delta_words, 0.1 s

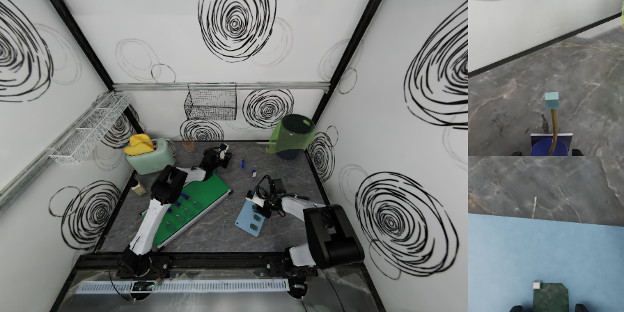R 119 784 305, -49 85 20, 40 1 92, 36. L -36 757 643, 58 30 76, 79 -1 -61, 35. Camera 801, 0 77 64, 100 0 0

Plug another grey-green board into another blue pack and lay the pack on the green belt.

R right 1 down 1 near 1 tipaway 0 close 36 L tipaway 0 close 35
